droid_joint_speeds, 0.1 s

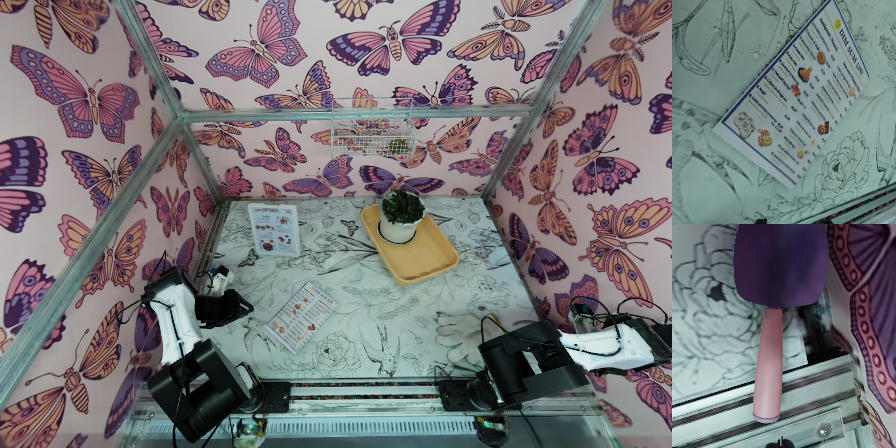R joints -80 66 51 -61 -7 -67, 59 -521 126, 15 -22 -96, -23 -96 19, 0. L joints 38 71 54 -81 35 26, 184 319 149, 26 -54 -80, 14 -80 59, 25. Camera -118 68 880, 64 1 -77, -1 -100 -1

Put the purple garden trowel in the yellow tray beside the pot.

[-0.01, 0.03, -0.06, 0.07, -0.01, 0.04, 1.00, 0.00, 0.00, 0.00, 0.00, 0.00, 0.00, 0.72]
